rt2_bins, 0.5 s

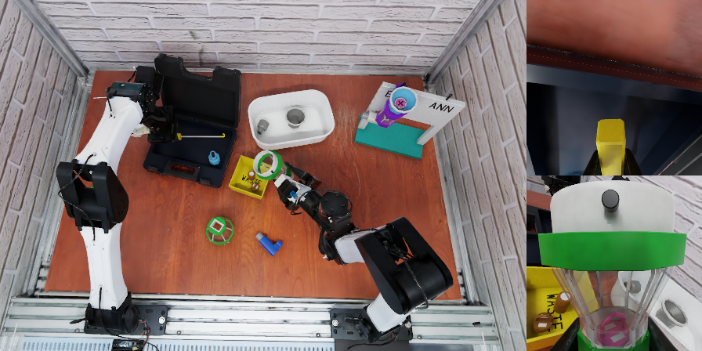R 365 -80 114, 74 66 -15, 64 -62 45, 44. L 499 235 51, 9 -17 -98, 100 2 9, 15. Camera 67 -30 911, 34 0 -94, 2 -100 1

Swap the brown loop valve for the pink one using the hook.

0 128 128 128 128 128 128 255 128 128 124 129 128 128 255
